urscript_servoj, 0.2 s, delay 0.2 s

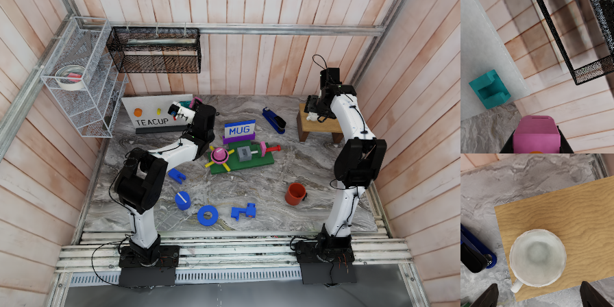R joints -1 118 112 -54 8 14, 510 -342 179, 48 -15 -86, -31 -95 0, 76. L joints -29 106 69 24 -43 -69, 507 151 224, 95 25 -16, 27 -46 85, 30. Camera -180 50 950, 54 -3 -84, -3 -100 2
servoj([-0.0240, 2.0521, 1.9601, -0.9497, 0.1406, 0.2435]) # right
rq_move(49) # right
servoj([-0.5096, 1.8576, 1.1973, 0.4238, -0.7584, -1.2122]) # left
rq_move(173) # left

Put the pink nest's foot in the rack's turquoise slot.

rq_move(47) # right
servoj([-0.4623, 2.1116, 1.3698, 0.6928, -1.0211, -1.6117]) # left
rq_move(255) # left
